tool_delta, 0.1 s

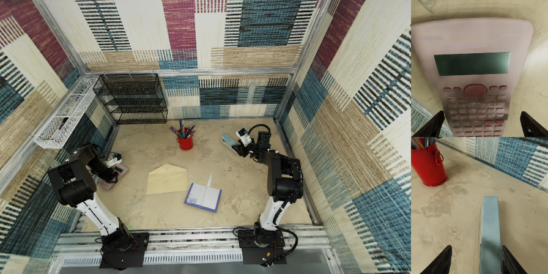R 160 805 592, -61 47 64, 73 1 69, 54. L -549 873 427, 2 100 -1, 87 -2 -49, 88. Camera 906, -2 78 63, 100 2 0

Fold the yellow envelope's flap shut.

R520425534514493491481 L525553462496526517478
